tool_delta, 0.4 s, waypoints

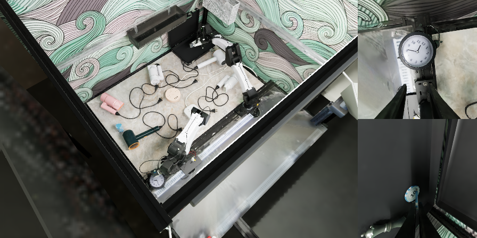R 164 1362 1398, -40 73 55, -42 -68 60, 6. L -54 1296 326, -26 95 -17, -53 0 85, 41. Camera 1401, 1 89 45, 100 -1 0

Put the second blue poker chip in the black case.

R500502499499500500514 L492498543500500501486
